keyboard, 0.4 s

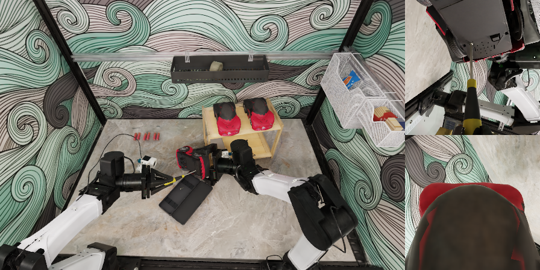R -42 670 452, -92 25 30, 7 87 -50, 89. L -135 638 360, 96 22 15, 18 -95 24, 14. Camera 859, -3 75 66, 100 4 0

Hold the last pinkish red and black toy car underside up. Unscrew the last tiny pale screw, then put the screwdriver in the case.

R> s1 x18 L> a9 r4 s6 x14
